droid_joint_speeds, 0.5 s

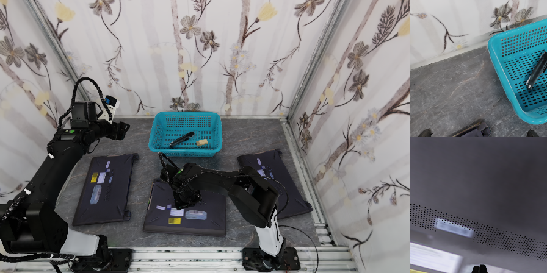R joints 57 112 78 -55 -2 42, 191 5 52, -2 4 -100, 26 -96 -4, 0. L joints 2 83 77 -31 12 15, 430 279 287, 78 -18 -59, -31 -94 -12, 78. Camera -131 -60 885, 64 -1 -77, 0 -100 1

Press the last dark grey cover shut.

[-0.01, 0.03, -0.05, 0.09, -0.01, -0.01, 1.00, 0.00, 0.00, 0.00, 0.00, 0.00, 0.00, 0.18]
